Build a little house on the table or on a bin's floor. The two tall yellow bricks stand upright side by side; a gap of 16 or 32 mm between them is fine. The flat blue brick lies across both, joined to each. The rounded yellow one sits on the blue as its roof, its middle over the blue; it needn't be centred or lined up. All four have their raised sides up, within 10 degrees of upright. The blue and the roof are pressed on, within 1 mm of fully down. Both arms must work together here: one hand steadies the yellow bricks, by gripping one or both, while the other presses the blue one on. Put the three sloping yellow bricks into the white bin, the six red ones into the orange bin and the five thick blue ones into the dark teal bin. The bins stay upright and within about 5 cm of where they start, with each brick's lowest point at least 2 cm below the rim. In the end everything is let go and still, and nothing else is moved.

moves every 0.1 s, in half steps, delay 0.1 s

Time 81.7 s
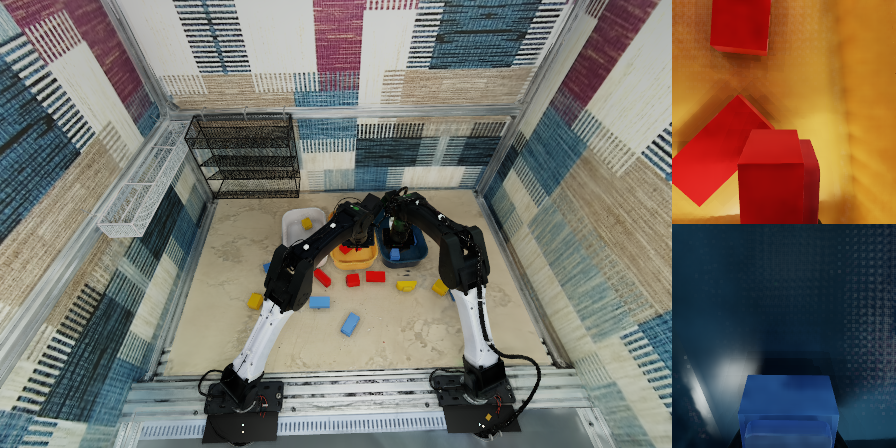C551 R549718386500600500600500497031 L518705387508594533600493494023

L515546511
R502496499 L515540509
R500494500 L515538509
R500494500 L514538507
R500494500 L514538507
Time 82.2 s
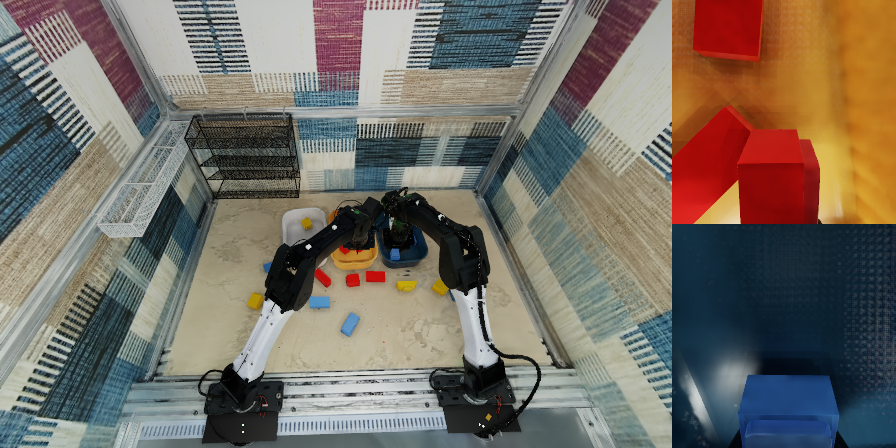C551 R550718387499600501600501497031 L518709388509594534600492494023

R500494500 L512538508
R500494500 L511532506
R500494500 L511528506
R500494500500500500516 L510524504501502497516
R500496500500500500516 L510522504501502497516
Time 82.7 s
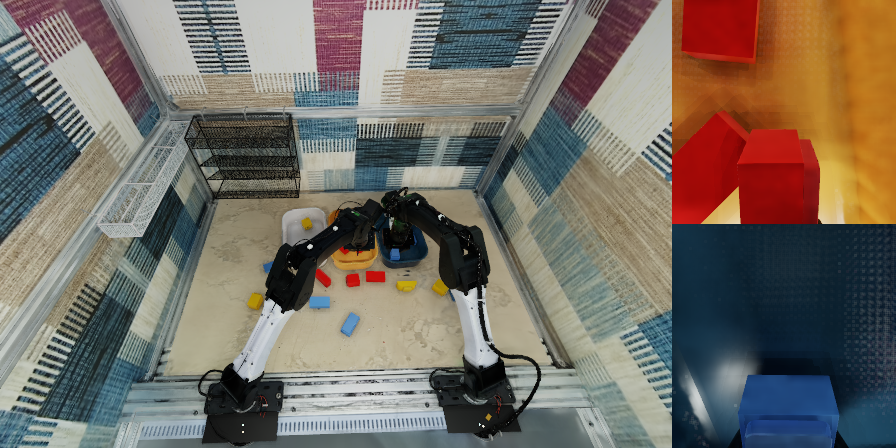C551 R550718387499600501600501497031 L519712389509593534600492494024

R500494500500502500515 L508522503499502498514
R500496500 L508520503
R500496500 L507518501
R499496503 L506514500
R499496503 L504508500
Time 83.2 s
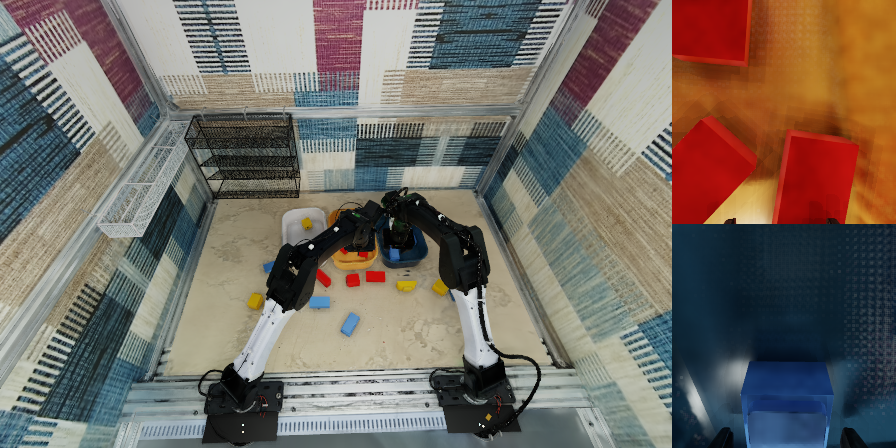C551 R550718386500600500600500497046 L520714389510593534599492493038

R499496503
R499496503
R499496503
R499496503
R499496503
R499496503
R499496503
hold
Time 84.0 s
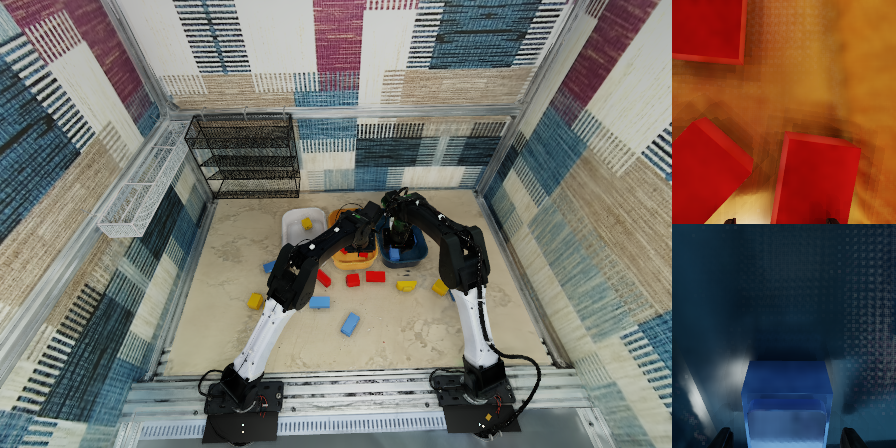C551 R550718386500600500600500497046 L520715389511594534599491493038

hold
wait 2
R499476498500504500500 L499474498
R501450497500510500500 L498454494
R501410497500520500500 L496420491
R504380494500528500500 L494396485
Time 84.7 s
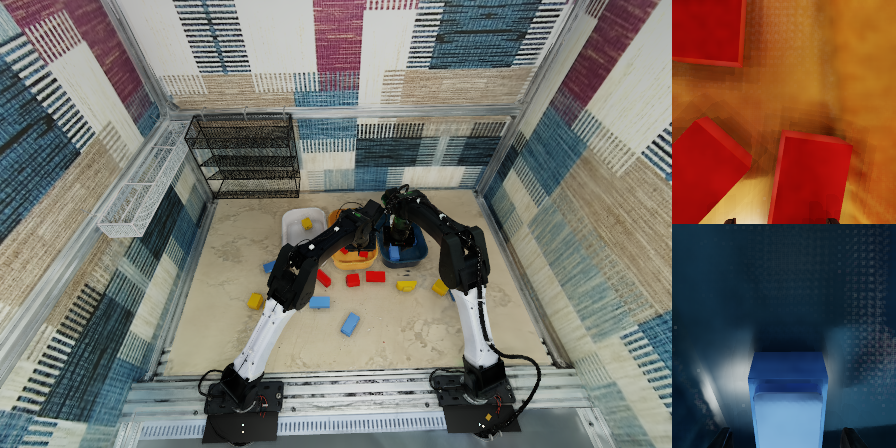C551 R550715387499600501600501495046 L520713389511593534599491493038

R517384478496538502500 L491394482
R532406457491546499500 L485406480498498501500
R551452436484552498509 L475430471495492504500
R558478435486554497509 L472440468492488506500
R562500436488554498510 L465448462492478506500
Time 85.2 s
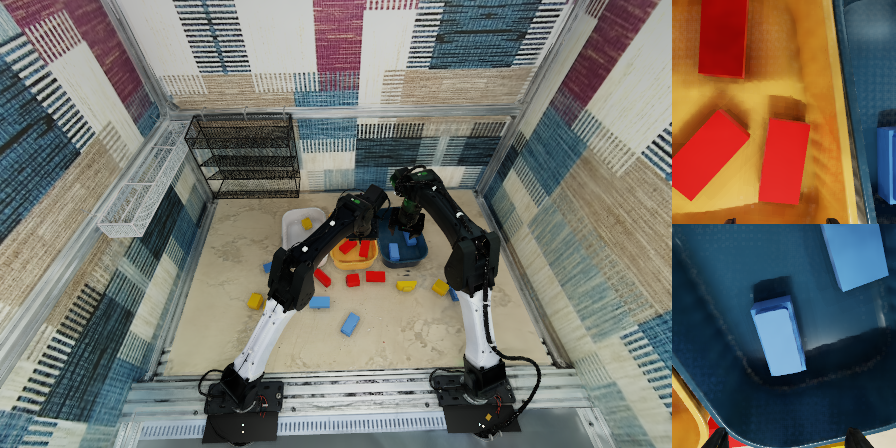C551 R553692385498600504595503470052 L521695388512593535599490493038

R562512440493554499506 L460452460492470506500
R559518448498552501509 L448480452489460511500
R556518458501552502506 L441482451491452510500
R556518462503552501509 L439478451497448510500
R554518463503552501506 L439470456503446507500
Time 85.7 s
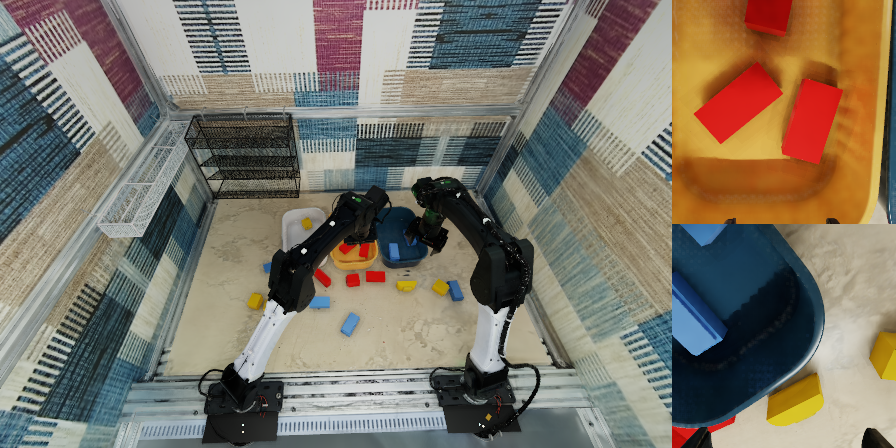C551 R567692371500600499580500440066 L516694381502596529599495509038

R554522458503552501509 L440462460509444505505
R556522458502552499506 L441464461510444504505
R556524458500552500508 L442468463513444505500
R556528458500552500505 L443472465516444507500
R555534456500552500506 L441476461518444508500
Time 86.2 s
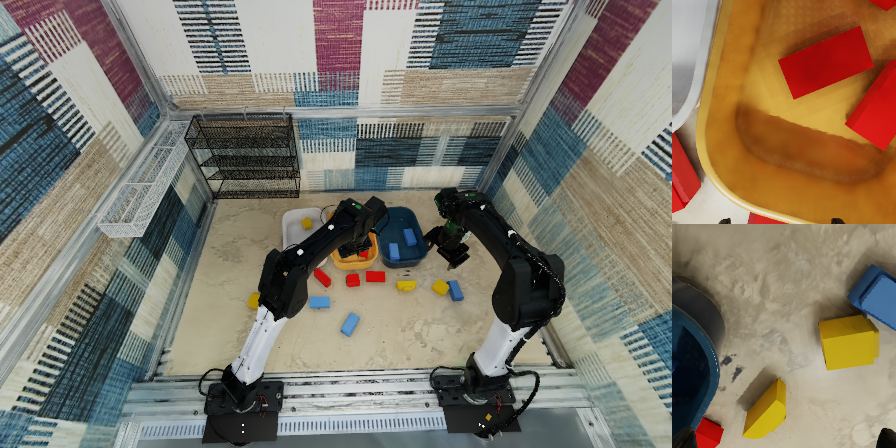C551 R579693362500600500556501417079 L507695372488596526593501537042

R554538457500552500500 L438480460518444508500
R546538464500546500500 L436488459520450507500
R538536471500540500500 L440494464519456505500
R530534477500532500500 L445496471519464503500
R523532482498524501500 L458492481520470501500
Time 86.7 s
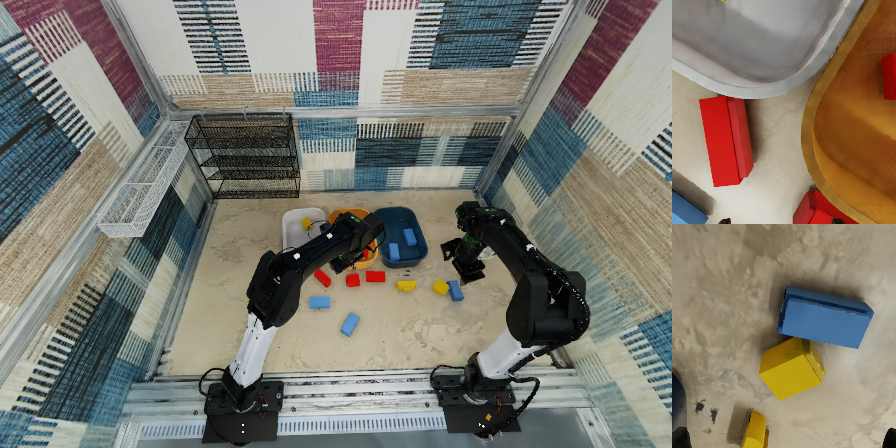C551 R589697353500600501528501404084 L498700363475594524580506560042

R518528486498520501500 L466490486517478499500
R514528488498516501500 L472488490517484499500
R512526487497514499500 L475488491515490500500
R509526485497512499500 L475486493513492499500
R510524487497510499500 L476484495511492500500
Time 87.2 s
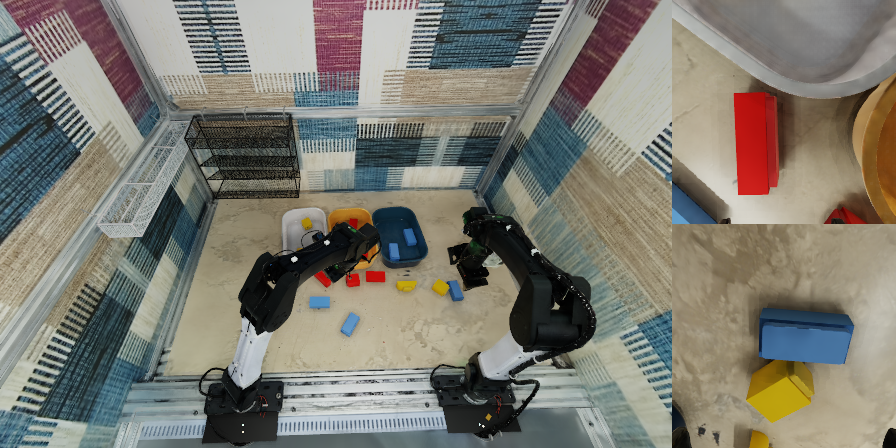C551 R592700351499600501517502401084 L494703359473593525574504567042

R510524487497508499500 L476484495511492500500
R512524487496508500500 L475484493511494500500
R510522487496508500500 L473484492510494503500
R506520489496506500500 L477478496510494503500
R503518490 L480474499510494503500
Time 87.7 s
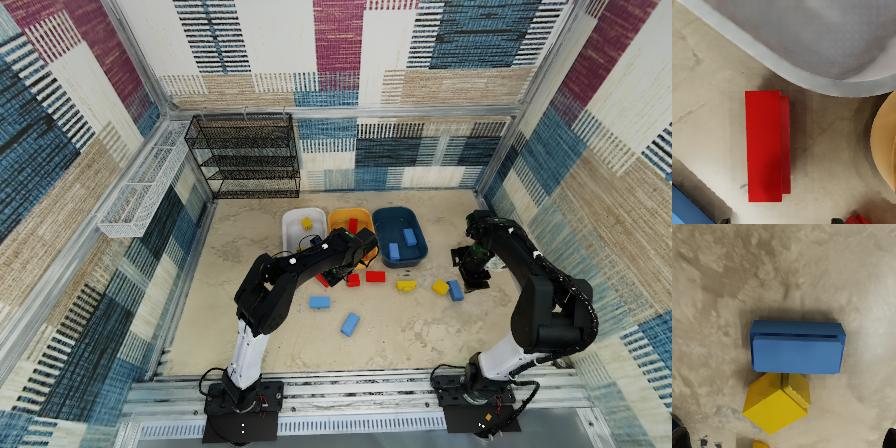C551 R594701350500600502511502401084 L493706358473593526574503567042

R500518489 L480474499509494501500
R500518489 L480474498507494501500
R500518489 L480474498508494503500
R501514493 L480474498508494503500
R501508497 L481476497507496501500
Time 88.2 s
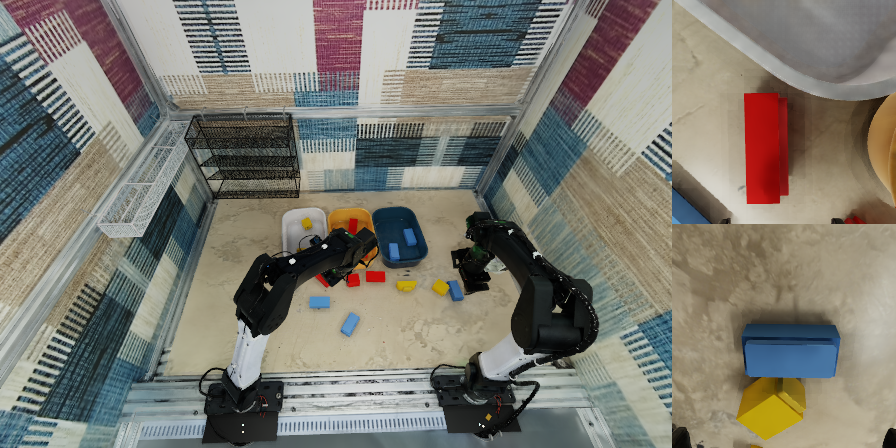C551 R594702349499600501509501400084 L492705358473592527573501568042

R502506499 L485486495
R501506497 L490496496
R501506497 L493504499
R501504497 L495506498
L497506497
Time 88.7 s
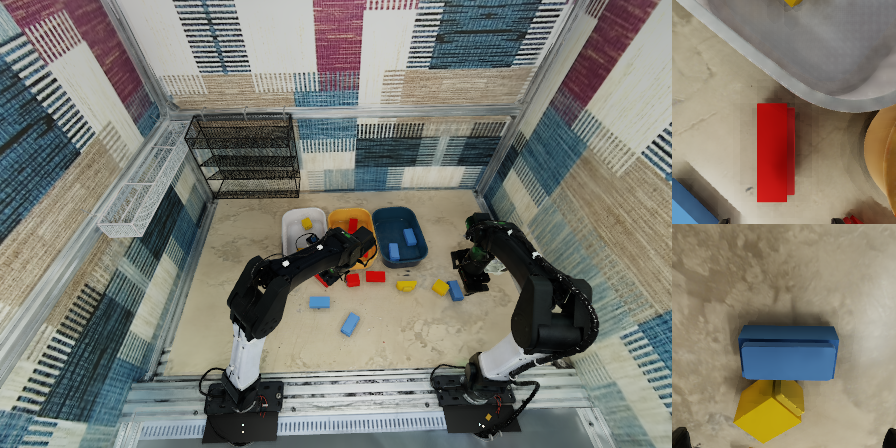C551 R594703349499600501509501400084 L491702358473591530572499569042

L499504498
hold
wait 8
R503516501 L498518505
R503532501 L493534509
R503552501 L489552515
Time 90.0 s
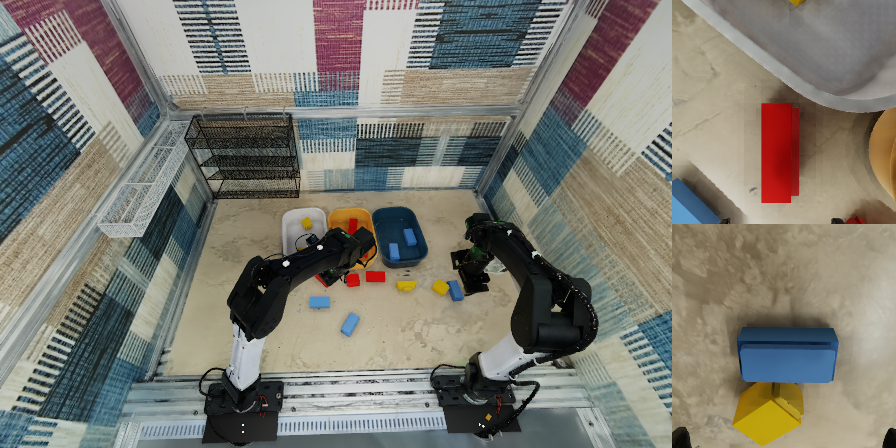C551 R594704349500600500509500400084 L490703358472591530572500569042

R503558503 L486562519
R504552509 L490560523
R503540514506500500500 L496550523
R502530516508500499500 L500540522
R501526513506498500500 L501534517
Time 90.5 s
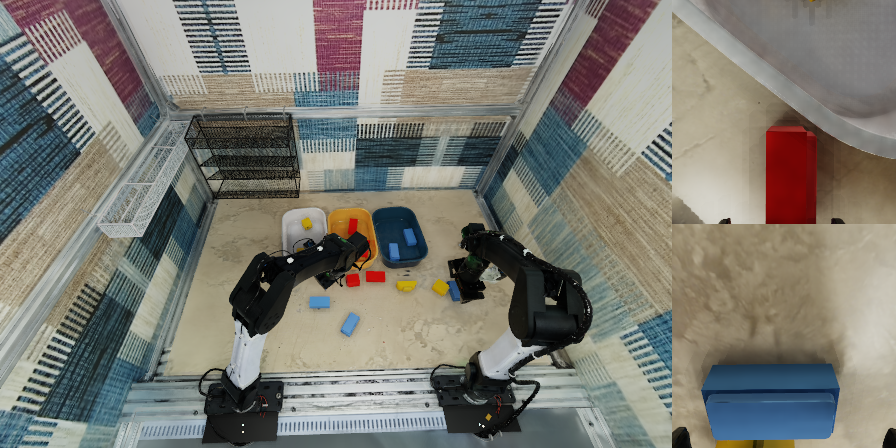C551 R595714347499600498509498400084 L487712359471591528572502570042

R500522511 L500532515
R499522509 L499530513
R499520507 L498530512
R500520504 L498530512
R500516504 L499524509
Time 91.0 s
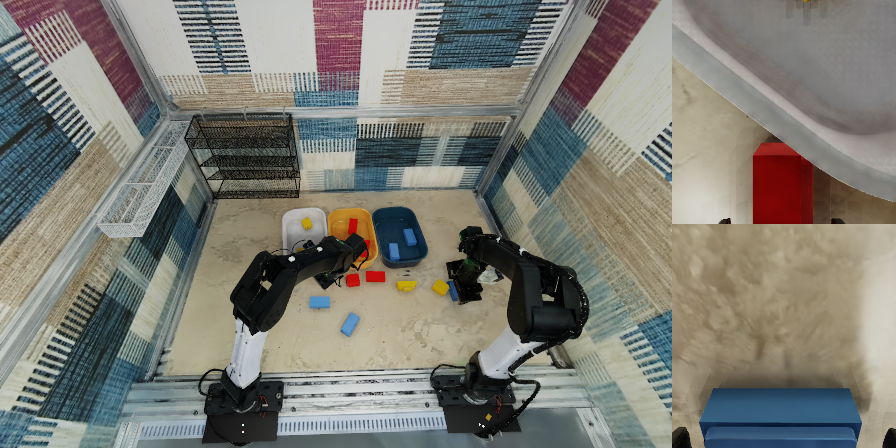C551 R595718348500600499509499400084 L486716361471591529572500569042

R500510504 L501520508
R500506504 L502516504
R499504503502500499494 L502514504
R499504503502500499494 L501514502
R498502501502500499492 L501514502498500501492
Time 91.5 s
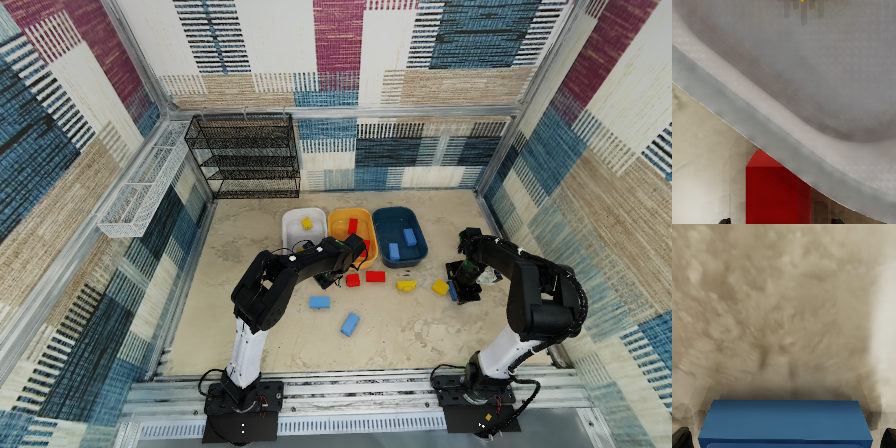C551 R595720349500600500509500400082 L486717362472591530572500569042

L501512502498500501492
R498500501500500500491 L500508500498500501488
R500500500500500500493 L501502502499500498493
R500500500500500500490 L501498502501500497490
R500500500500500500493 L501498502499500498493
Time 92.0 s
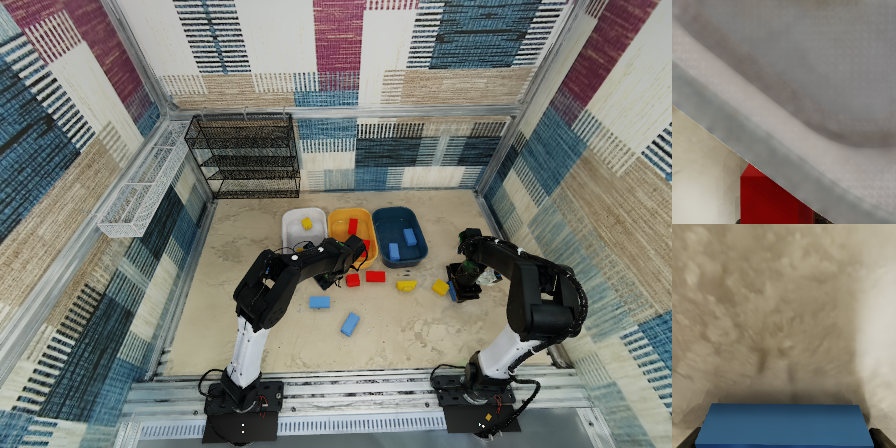C551 R595720349500600500509500400066 L486719362471591529572501569027

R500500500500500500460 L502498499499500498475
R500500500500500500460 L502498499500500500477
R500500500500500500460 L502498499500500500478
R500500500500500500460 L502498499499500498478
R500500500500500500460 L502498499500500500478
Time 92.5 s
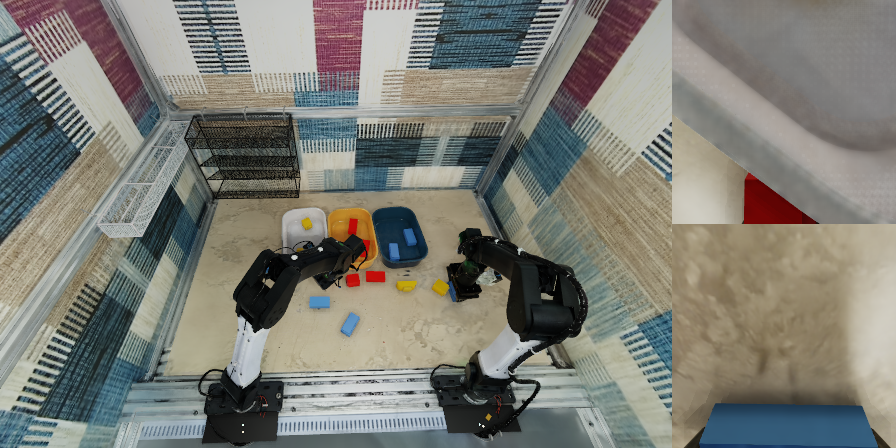C551 R595720349500600500509500400062 L486719363471591529572501569023

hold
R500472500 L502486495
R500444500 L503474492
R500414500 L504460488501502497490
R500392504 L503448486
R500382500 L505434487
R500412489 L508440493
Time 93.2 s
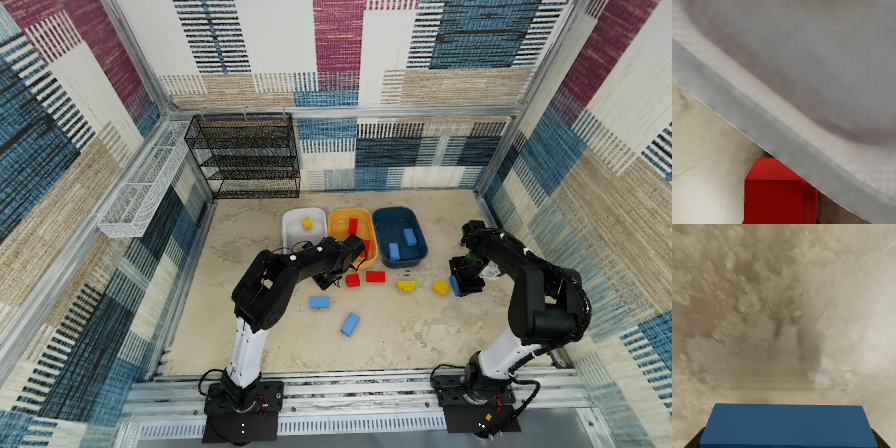C551 R595711350500600501509501400062 L485717361471592528572502569023

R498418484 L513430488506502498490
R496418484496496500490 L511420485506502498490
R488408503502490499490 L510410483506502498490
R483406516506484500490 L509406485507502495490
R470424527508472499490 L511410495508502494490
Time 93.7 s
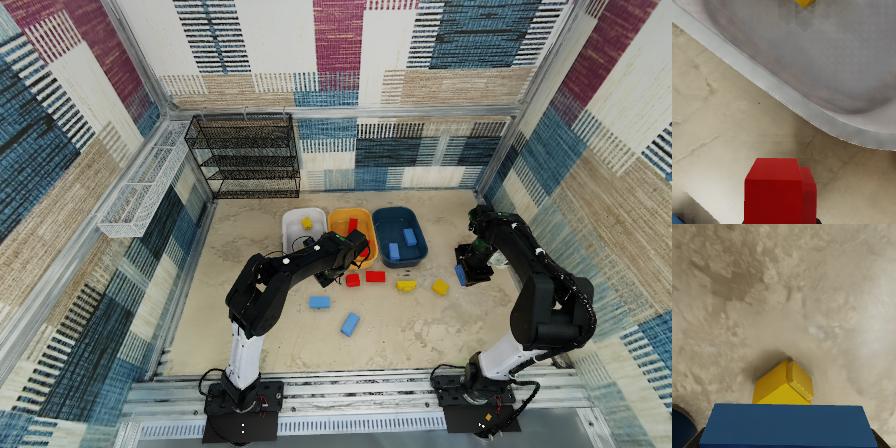C551 R595698351500600501509501400062 L487709359472592528574502567023

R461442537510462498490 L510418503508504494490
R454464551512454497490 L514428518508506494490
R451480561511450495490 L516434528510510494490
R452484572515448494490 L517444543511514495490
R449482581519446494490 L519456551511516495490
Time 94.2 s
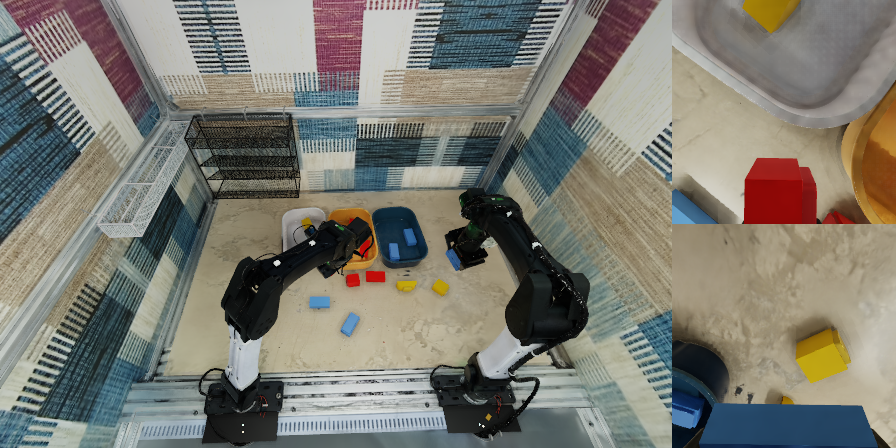C551 R587688361500600508532508406062 L491695362477591534577495564023

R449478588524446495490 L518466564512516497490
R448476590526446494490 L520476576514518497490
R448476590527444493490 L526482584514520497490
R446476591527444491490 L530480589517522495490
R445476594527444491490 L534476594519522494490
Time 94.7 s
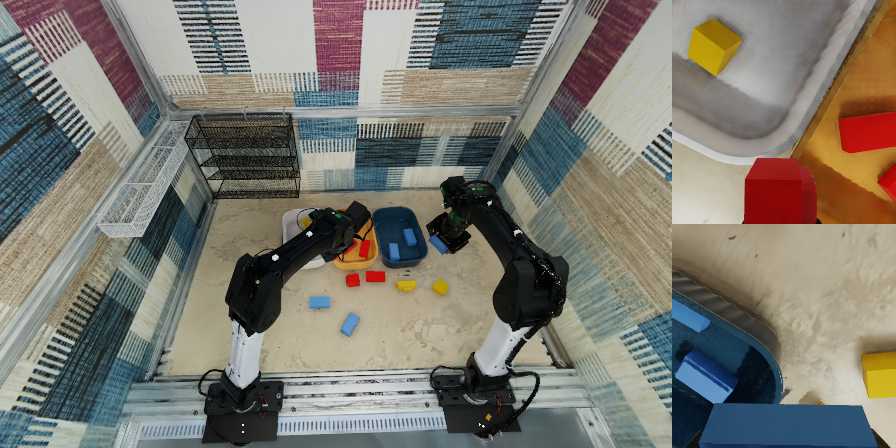C551 R579687373499599517558514420062 L493690372483590541581490557023

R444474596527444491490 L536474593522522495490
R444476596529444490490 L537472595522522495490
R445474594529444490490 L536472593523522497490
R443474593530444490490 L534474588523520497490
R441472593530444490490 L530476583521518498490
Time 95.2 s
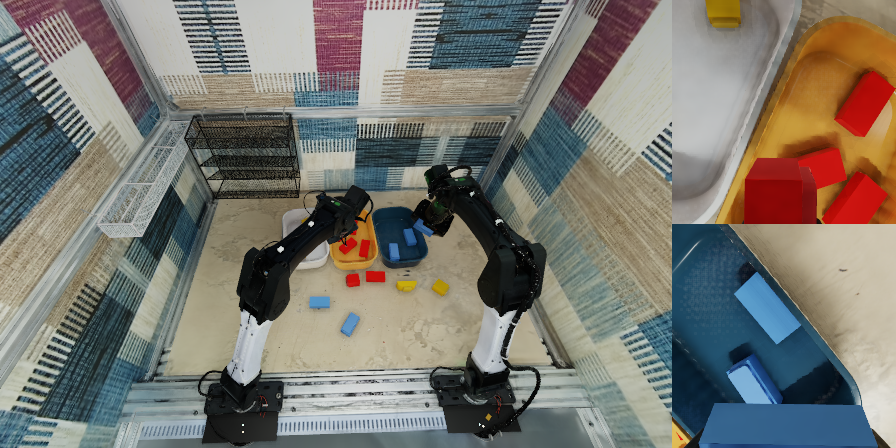C551 R569685390497596529583519447062 L498687389491585551588483545023

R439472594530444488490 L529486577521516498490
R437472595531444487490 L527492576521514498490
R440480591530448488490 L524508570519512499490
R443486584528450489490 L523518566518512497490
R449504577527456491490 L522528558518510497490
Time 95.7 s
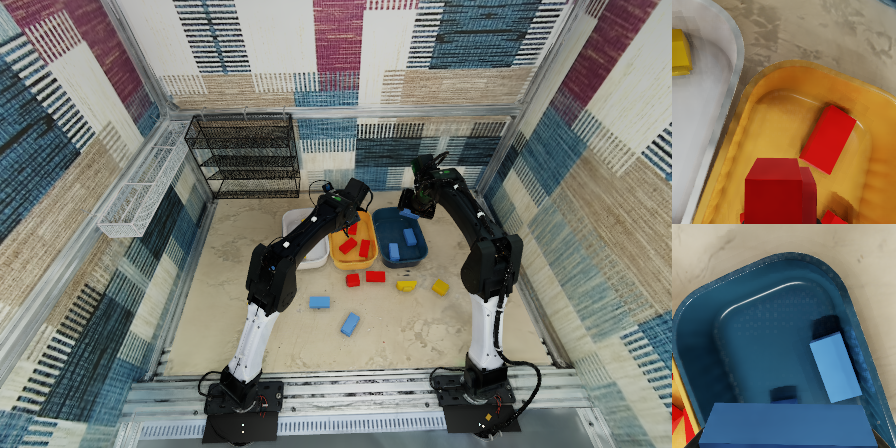C551 R560684406493591540596517478062 L502688400495582558591481535023

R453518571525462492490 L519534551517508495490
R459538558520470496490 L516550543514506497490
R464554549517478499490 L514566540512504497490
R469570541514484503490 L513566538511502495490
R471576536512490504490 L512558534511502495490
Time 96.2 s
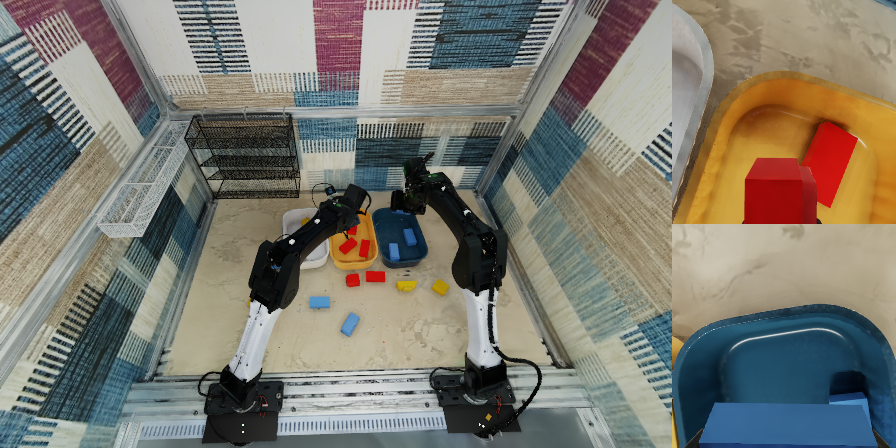C551 R556691414491589545599513495062 L503696405497579561593479531023

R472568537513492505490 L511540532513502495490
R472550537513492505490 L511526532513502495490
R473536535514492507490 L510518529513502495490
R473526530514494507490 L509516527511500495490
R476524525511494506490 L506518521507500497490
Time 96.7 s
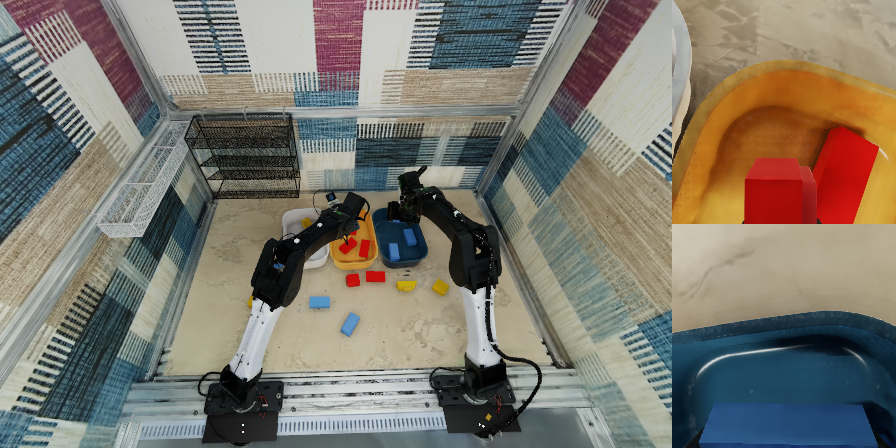C551 R555706416491589545599512496062 L503705408498578562593478530023

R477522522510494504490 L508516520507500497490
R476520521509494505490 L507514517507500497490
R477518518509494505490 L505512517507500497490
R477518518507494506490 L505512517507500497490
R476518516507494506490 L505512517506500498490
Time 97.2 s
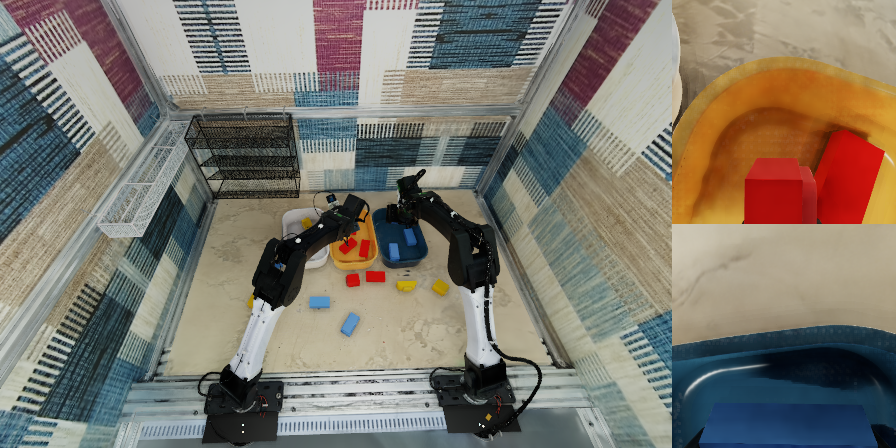C551 R555711418490588547599513497062 L504708409499578563593478529023

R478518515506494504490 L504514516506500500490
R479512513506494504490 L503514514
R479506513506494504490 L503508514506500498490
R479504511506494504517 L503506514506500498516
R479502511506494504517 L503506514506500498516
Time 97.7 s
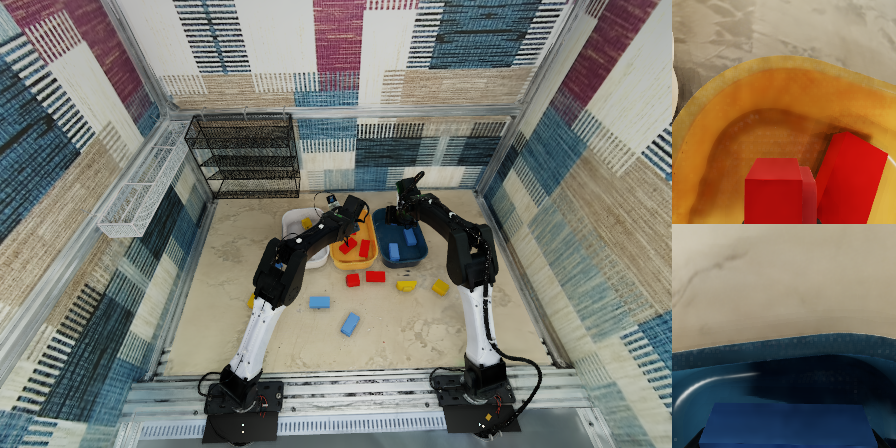C551 R555713419490588547599513497062 L504709409499577563593478529023

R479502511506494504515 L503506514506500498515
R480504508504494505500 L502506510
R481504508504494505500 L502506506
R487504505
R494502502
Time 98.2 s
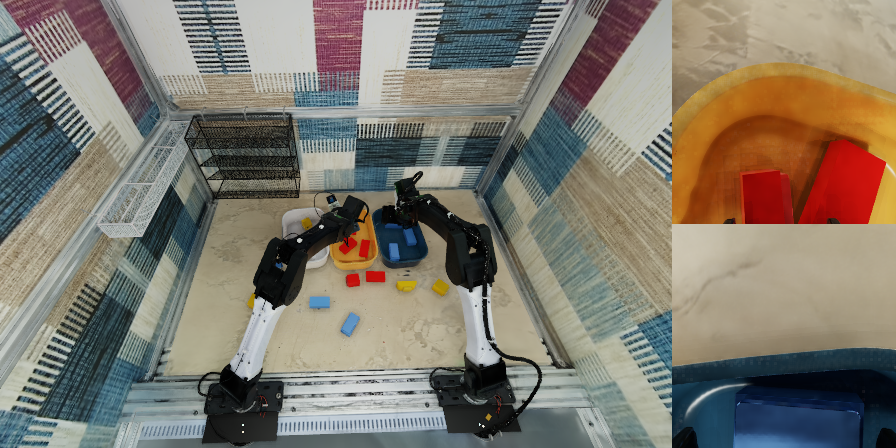C551 R553714420489587549599514499078 L504710411500576565593476529038

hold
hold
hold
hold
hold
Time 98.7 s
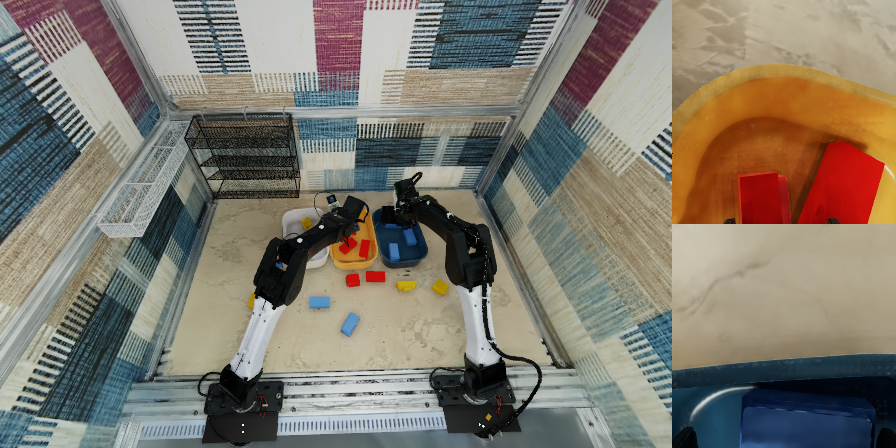C551 R552714420487586549599515500078 L504710411500576565593476528038

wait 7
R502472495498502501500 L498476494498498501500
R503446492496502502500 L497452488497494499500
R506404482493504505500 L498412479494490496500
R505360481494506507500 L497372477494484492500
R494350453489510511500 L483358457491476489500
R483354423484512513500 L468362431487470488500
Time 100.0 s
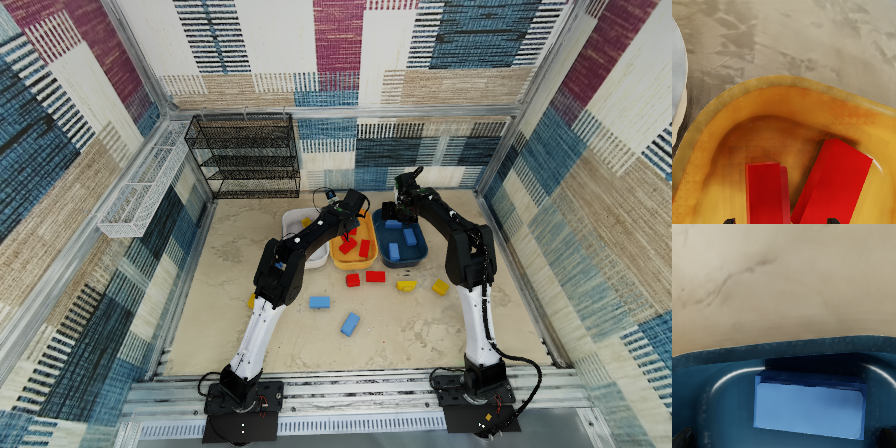C551 R552706419487588545599515499078 L504702410498579562591476533038

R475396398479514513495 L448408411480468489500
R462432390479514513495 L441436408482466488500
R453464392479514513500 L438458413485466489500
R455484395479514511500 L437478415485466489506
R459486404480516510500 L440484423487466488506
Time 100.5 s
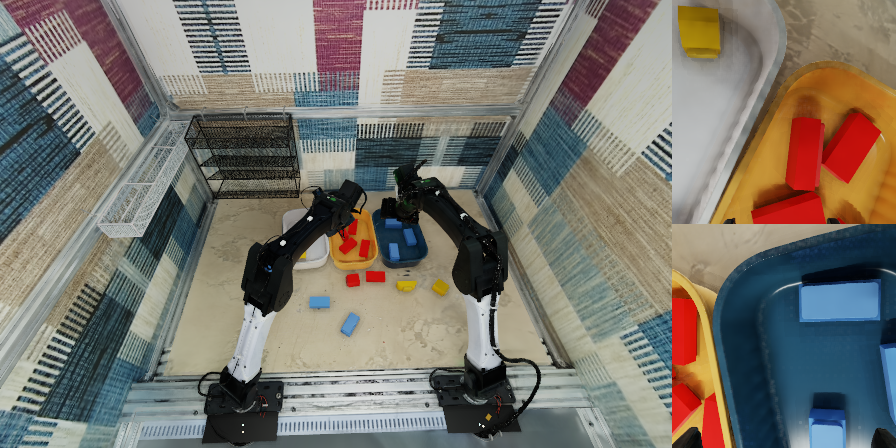C551 R547693405484591537598520492074 L497690398493584553584476548038

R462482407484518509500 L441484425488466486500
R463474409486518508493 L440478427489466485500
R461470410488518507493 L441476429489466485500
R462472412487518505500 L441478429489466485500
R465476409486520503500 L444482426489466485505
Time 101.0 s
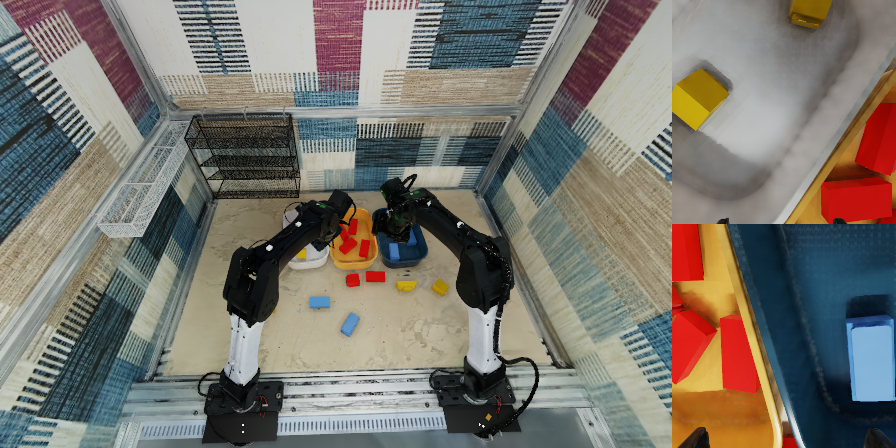C551 R537695385483595525596522482067 L485692384486590542572480566044

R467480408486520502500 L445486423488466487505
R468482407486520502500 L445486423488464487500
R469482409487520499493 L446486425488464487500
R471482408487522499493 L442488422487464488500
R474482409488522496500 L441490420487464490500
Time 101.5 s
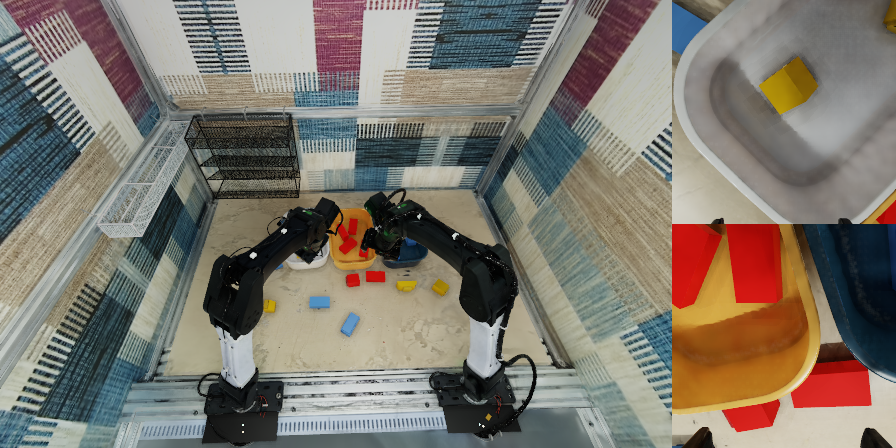C551 R528696368484597516594520473062 L475694372483593533557482580048

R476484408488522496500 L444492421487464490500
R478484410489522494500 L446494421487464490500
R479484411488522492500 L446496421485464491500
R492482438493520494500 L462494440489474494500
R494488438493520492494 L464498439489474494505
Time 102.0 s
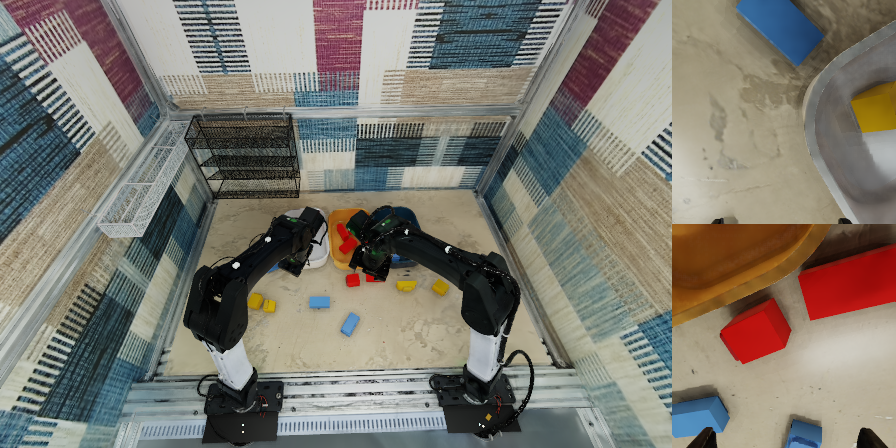C551 R519697352486599509592516464061 L464695360481596522540487591048

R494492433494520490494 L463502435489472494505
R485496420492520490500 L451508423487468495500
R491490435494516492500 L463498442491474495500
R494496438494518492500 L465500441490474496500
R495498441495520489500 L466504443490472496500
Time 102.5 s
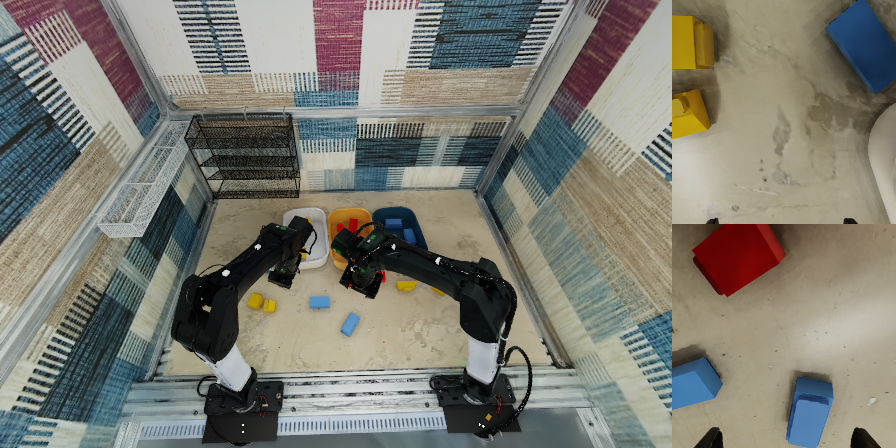C551 R513699339490599504590511457055 L457698351479597514527492596053

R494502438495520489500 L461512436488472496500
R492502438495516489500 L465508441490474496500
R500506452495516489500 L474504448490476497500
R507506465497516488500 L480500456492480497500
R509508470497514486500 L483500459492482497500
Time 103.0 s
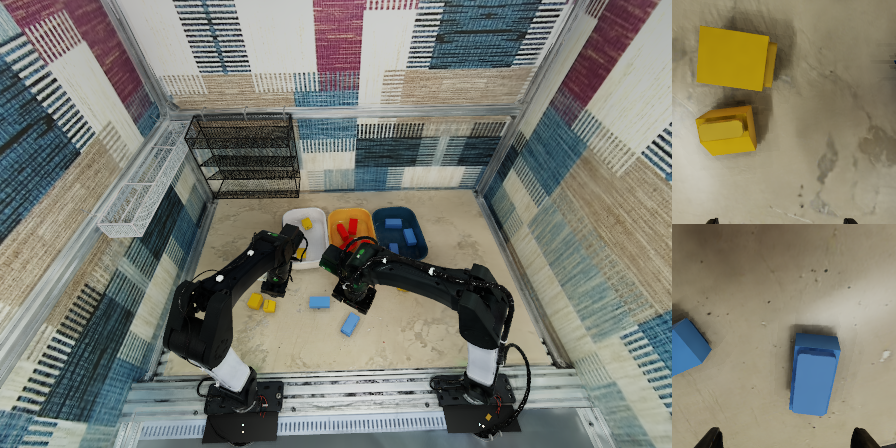C551 R508700330492600502587508452055 L451702345478597507515496599053

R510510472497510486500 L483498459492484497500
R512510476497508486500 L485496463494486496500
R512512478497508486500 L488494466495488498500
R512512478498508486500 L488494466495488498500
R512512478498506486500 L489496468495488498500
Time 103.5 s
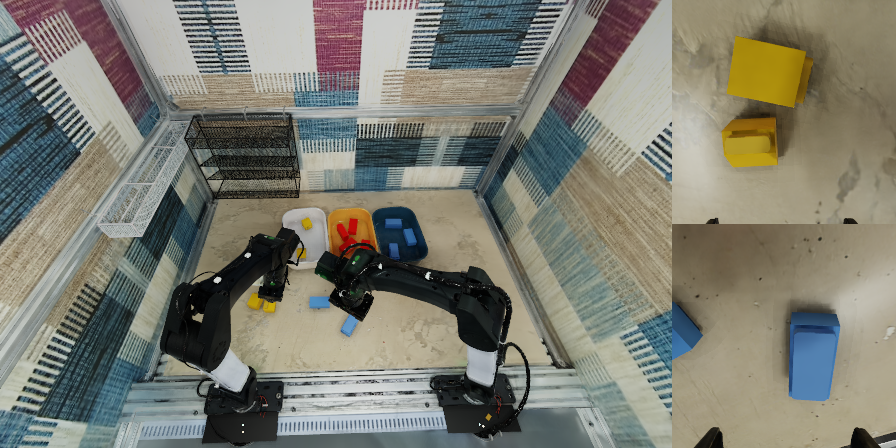C551 R506701325493600501585507447055 L449704342478597503509499600053

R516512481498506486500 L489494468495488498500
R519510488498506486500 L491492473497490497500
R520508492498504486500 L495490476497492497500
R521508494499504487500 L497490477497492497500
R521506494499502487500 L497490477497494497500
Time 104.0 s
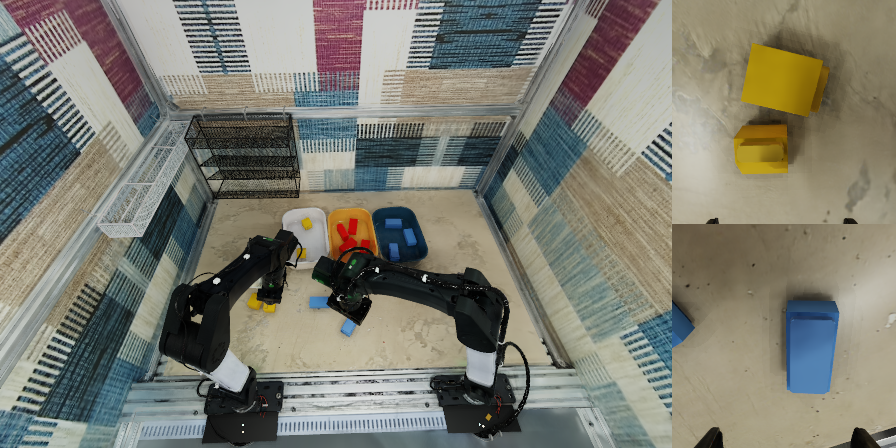C551 R505702323494600500584505446055 L448704340478597502506499600053

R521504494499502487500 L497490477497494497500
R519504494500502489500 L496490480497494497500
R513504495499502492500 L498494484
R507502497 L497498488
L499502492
